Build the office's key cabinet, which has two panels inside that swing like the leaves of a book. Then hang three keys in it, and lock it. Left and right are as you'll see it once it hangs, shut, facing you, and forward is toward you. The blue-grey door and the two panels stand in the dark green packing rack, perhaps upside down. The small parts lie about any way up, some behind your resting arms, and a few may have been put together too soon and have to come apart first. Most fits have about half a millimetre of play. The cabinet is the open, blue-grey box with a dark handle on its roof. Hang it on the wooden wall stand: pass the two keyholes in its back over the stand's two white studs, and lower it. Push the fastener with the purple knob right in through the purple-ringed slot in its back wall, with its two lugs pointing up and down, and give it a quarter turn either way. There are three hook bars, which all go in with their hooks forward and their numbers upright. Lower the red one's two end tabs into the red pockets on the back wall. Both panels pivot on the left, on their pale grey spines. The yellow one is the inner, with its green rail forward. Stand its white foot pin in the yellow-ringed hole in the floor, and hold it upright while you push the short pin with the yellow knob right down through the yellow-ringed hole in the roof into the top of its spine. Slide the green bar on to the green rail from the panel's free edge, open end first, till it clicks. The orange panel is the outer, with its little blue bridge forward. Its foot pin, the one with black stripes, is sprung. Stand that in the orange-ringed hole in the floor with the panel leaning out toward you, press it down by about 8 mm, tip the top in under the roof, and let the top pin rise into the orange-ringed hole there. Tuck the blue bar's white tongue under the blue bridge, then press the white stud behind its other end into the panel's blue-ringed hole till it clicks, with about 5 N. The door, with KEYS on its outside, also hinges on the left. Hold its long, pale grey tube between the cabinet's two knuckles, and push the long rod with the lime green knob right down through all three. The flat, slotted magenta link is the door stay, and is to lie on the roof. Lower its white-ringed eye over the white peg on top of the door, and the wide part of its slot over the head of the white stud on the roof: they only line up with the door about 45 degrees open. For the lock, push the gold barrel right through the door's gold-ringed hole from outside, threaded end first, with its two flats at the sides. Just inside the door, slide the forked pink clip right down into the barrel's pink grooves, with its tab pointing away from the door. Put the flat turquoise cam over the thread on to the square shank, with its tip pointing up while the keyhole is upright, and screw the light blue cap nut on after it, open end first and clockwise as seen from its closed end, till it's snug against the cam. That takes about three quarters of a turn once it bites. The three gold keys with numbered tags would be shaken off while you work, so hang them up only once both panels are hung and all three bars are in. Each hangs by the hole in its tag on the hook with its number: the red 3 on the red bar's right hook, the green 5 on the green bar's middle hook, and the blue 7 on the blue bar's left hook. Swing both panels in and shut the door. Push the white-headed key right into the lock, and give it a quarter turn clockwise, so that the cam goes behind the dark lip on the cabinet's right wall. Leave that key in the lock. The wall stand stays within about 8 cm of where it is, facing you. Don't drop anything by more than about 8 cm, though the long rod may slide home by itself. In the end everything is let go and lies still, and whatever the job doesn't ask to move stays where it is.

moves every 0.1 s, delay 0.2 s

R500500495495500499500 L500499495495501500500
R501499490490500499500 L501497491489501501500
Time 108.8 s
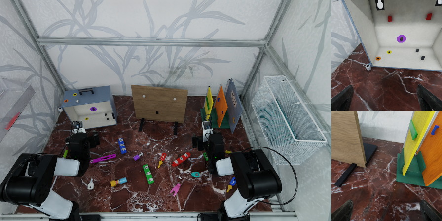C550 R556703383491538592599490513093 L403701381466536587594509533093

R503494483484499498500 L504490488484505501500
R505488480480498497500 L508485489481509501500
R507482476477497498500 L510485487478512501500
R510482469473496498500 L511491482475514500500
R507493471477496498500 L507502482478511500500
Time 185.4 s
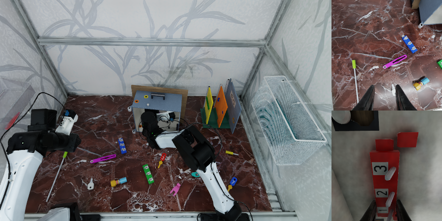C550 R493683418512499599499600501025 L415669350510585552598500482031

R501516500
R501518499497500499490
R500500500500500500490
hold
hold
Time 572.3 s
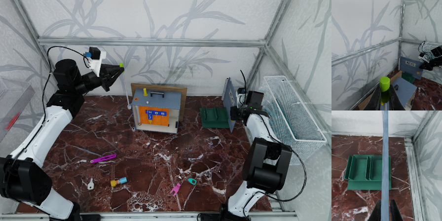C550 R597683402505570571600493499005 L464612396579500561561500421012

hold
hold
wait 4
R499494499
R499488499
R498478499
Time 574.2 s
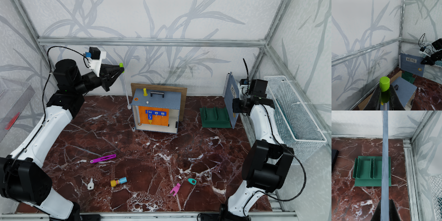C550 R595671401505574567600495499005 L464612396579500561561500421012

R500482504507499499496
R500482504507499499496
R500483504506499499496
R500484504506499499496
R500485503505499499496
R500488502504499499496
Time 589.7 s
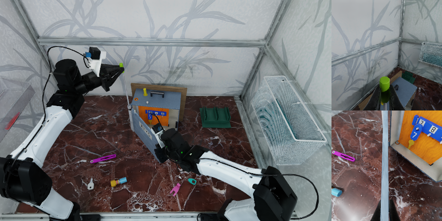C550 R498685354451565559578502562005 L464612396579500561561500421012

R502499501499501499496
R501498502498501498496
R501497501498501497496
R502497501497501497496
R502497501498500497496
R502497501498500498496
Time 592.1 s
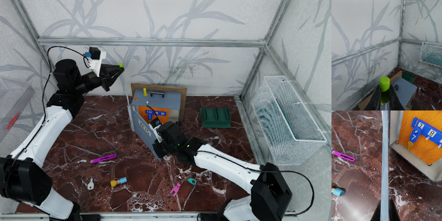C550 R497682356454570556579502562005 L464612396579500561561500421012

L499510501
L499510500
L499509499
L499509499
L499508499
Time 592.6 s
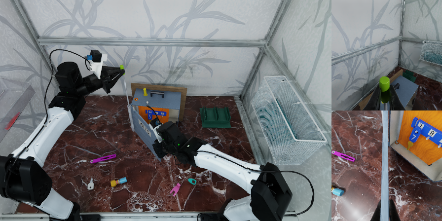C550 R497682356454570555578502562005 L464615397579500562562502421012

L499507498
L498507498
L499507497
L498506497
L498506497
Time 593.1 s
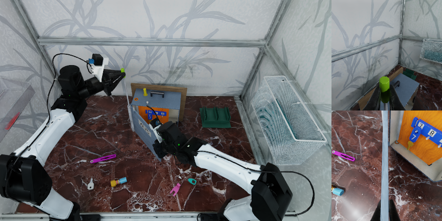C550 R497682356454570555578502562005 L464619397579500561561501421012

L498504497
L498504497
L498504496
L498505496
L498505496
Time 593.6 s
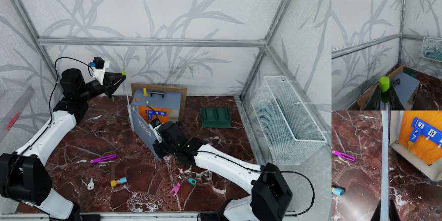C550 R497682356454570555578502562005 L464623397579500561561501421012

L498504496
L498504496
L498505497
L498506497
L498506497
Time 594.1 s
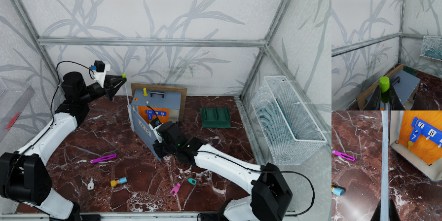C550 R497682356454570555578502562005 L464626397579500561561502421012

L498507497
L498508497
L498508497
L498508498
L498508498
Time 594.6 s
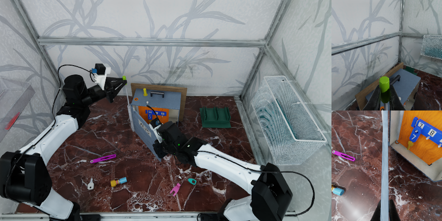C550 R497682356454570555578502562005 L464629397579499561561502421012

L498508498
L498509498
L498510498
L498510498
L498510498
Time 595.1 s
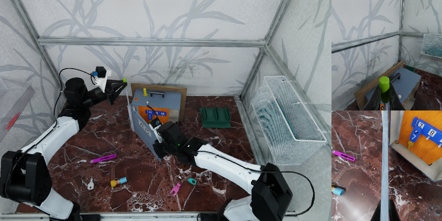C550 R497682356454570555578502562005 L464631397579499561561502421012

L498510499
L498509499
L498510499
L498511499497500498500
L498512500497500499500
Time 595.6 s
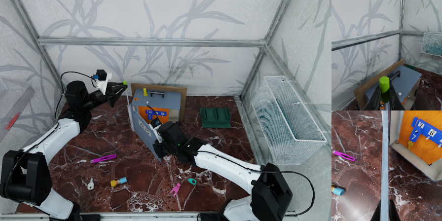C550 R497682356454570555578502562005 L464634396579499561561503421012

L499515500496500499500
L499518500496500499500
L499520500495500499500
L499522501494500500500
L500525501493501500500
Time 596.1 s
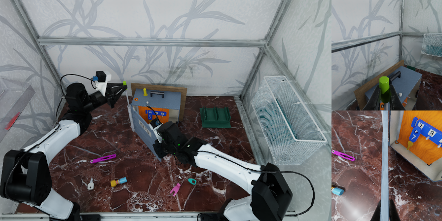C550 R497682356455570555578502562005 L463634396579495561562505421013

L500527501493501501500
L500500500500500500500
hold
hold
hold
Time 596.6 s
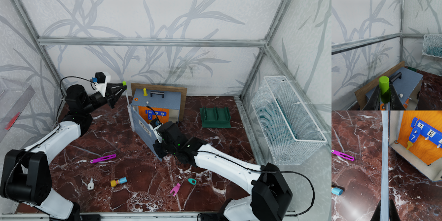C550 R497682356455570556578501562005 L463634396578494562562505422013

L501503500497501500509
L502504500495501501500
L503506500493501501500
L503509500491502501500
L503511499491502501500
L503514499492502500500
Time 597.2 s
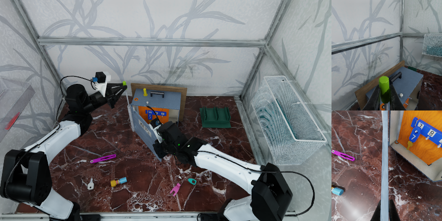C550 R497682356454570555578502562005 L463634396579495562562505422013

L502516499492502500500
L503519498492502500500
L503522498492502500500
L502523499492502500500
L503526499492502500500
L503529499492502500500
L503530499491502500500
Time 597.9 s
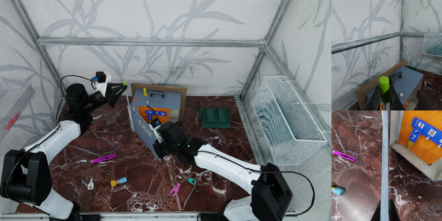C550 R497682356454570555578502562005 L463634396579495562562506422013

L503533499490502500500
L503536499489502500500
L503537499489502500500
L500500500500500500500
L500500500500500500500
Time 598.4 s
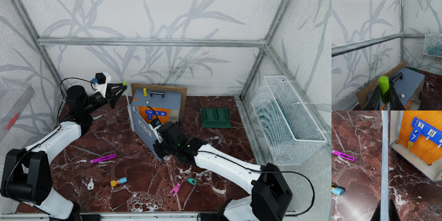C550 R497682356455570555578502562005 L463634396578492562563509423014

hold
hold
L501501500497501500517
L502502500495501500517
L502501499491502500509
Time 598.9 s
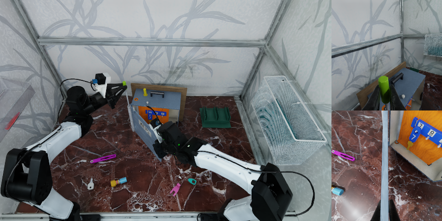C550 R497682356454570555578503562005 L463634396578491562563510423021

L504500498489503499500
R501501501 L505498497489503499500
R501501501 L505499496489503498500
R501501502 L505499495491503498500
R501501502 L505498494493503498500
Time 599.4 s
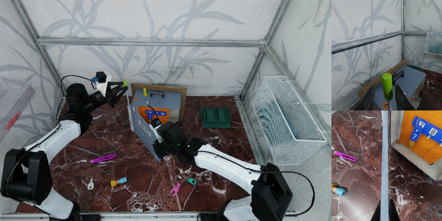C550 R497682356453570555579504562005 L463635398578497563563506423030

L505496493495503497500
L505493493496503497500
L505492493497503497500
L505492493497503497500
L504492494499503498500
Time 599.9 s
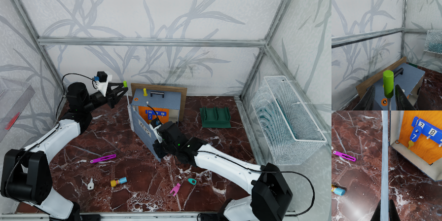C550 R497682356454570555579503562005 L463637398577501563563502423030

L503494495
L502496497
L502499498
hold
hold
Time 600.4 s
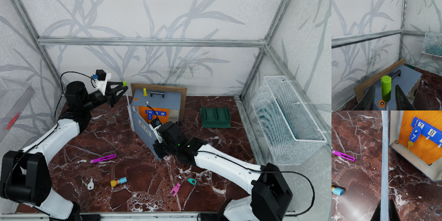C550 R497682356454570555578502562005 L463635397578500562562500422030

hold
hold
L500500500500499500495
L500500500500499500495
L500500500500499500494
L500500500500499500494
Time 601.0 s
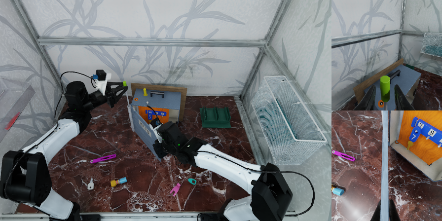C550 R497682356454570555578502562005 L463635396579500562562500421026

L500501500500500500494
L500501500500500500494
L500501501500500500494
L499501501500500500494
L500501501500500500495
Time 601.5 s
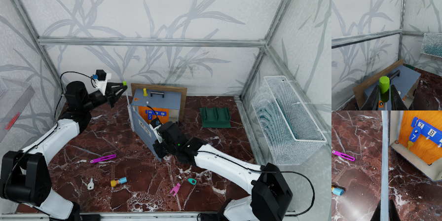C550 R497682356454570555578502562005 L463634396579500561561500421015

L500501501500500500495
L500501501500500500495
L500501501500500500495
L500501500500500500507
hold
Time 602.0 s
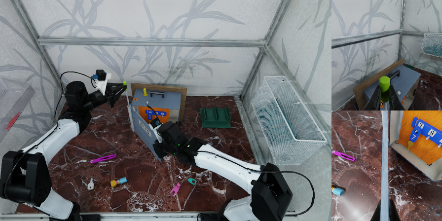C550 R497682356454570555578502562005 L463634396579500561561500421012

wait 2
L500504501499500500500
L500507501497500500500
L500510501496500501500
L500513502495500501500
L500516502494500501500
L500518502493500501500
L498520503493499501500
L497522505493499501500
L500523504493500501500
L503524502493500501500
L504525501493500501500
L502526501493500501500
L499527501493500501500
L497528502493499501500
L497529502492499501500
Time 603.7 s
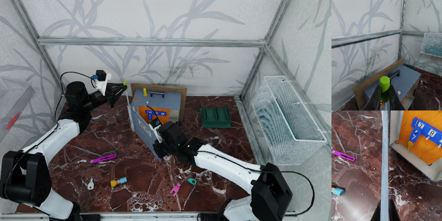C550 R497682356454570555578502562005 L463635396579499562562500421012

L498531502492500501500
L501534502492500501500
L502536501491501502500
L502537502491501502500
L502540502490500502500
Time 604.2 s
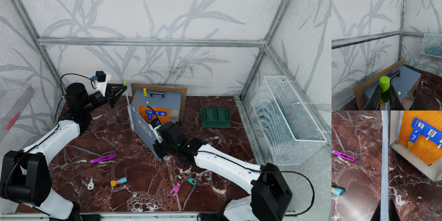C550 R497682356454570555578502562005 L463635396579497562562501421012

L502543502490500502500
L501544503490500503500
L500500500500500500500
hold
hold
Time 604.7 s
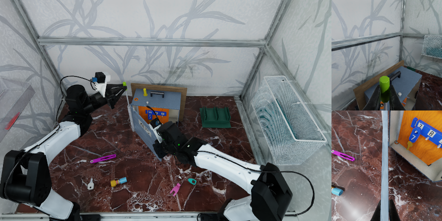C550 R497682356455570556578501562005 L463635396578495562562502422012

hold
R500500499499500500514 L498502502
R500500499499500500510 L497502503497500502500
R500500499499500500507 L498502503497500502500
R502503497 L499502504496500503500
R502504497 L498502503497500502500
R502504497 L498502503
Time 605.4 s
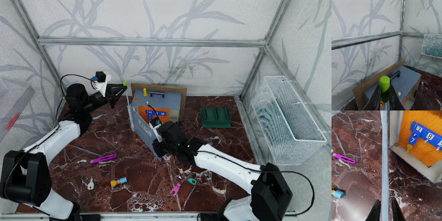C550 R496681357453568557579503561015 L463635396579498562562501421012

R503504497 L498502503
R502503497 L498502503
R502502498 L498501503
R501501498 L498502502
R500500499 L498501502
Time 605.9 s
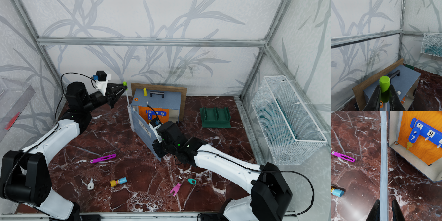C550 R497682357455570556579503561015 L464635396579500561561500421012

L498501502
L498501502
L498501502
L499501501
L499501501
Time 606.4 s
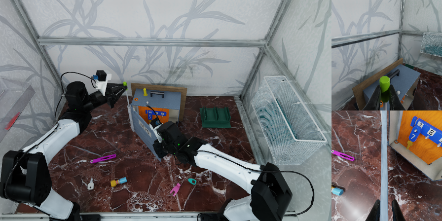C550 R497682356455570555579502562015 L464635396579500561561500421012

L499501501
L499501501
L499501501
L499501501
L499501501
L499501501
hold
L499501501
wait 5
L499504501
L500507502499499500500
L500510502498499500500
L500513502
L500516502497499501500
L500517502497499501500
L500520502496499501500
L500522502496499501500
L500524502496499501500
L500526502496499501500
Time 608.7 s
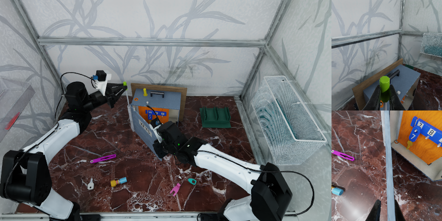C550 R497682356455570555579502562015 L463635396579499561561500421013

L500529503495499501500
L501530503495499502500
L500532503494499502500
L500533502494499502500
L500533502494499502500
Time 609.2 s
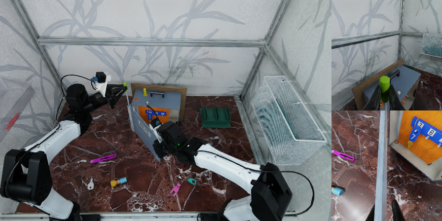C550 R497682356455570555579502562015 L463636396579497561561501421012

L500534503494499502500
L501533502494499503500
L501532502494499503500
L500533502494499503500
L500534502494499503500
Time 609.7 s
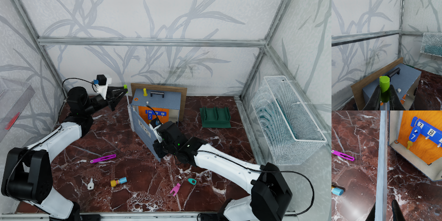C550 R497682356455570555579502562014 L463639396579497561561501421012

L500533502494499503500
L500533502494499503500
L500533502494499502500
L500533502494499502500
L500533501494499503500
